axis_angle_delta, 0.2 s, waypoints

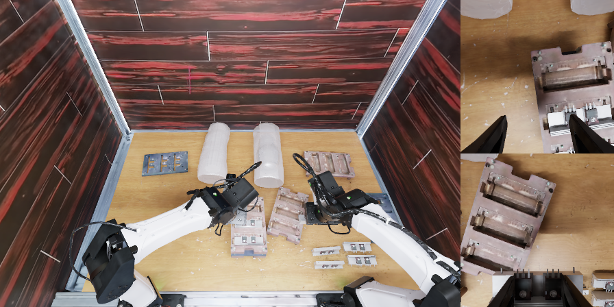R 243 -218 122, 33 2 -94, 1 -100 -2, 44. L 250 60 137, 43 -9 -90, -12 -99 4, 61. Camera -111 57 890, 63 0 -78, 0 -100 -1

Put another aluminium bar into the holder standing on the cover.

right position: 2.2 7.5 3.3; rotation: 0.14 -0.74 -0.66 6.6; gripper: 0.0
left position: 2.4 8.0 1.6; rotation: 0.10 -0.25 -0.96 12.0; gripper: 6.2
